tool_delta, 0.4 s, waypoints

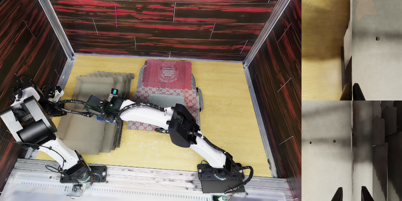R -208 776 417, -28 85 45, 94 34 -5, 25. L -445 818 450, 22 95 22, 98 -21 -4, 2. Camera 889, -1 84 54, 100 1 0

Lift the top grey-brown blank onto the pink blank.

R497503495499496501502 L500502501498500500498
